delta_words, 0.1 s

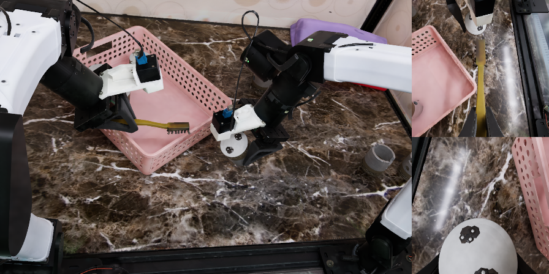R 186 604 491, -30 94 -16, -46 0 89, 55. L -28 513 443, 68 73 9, 14 0 -99, 10. Camera 703, 15 76 64, 98 -19 0

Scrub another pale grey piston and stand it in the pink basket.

R left 57 up 48 away 3 tipnear 6 cw 11 tipleft 21 close 41 L left 2 down 1 away 2 tipaway 0 close 10
